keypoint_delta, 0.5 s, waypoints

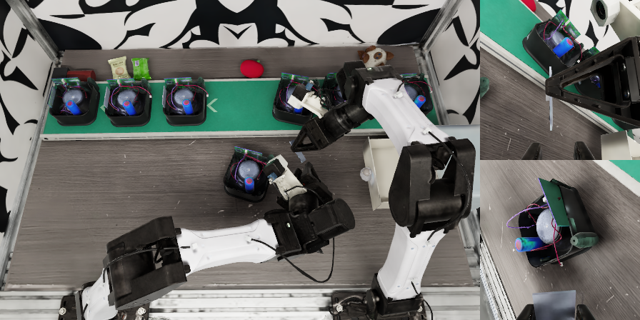R 121 752 371, -69 71 -17, 53 64 56, 26. L 126 745 304, 11 37 92, 73 -66 18, 23. Camera 881, -2 91 41, 100 2 0

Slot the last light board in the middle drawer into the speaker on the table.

R501499499502504505498498500 L503508512498501501491506498
